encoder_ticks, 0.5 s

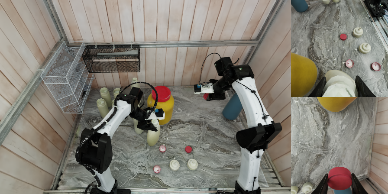R joints 12 121 142 -90 -8 -79, 432 -191 267, 30 21 -93, 95 1 31, 38. L joints -18 98 86 -66 45 78, 293 84 197, -9 -71 -69, -98 17 -5, 48. Camera -139 101 911, 66 4 -75, 3 -100 -3
2190,3425,3665,1019,1962,1148,38,1843,3166,3022,1293,2559,2940,48

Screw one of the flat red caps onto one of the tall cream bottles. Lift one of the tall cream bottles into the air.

2190,3425,3665,1019,1962,1148,0,1839,3168,3019,1290,2543,2937,90
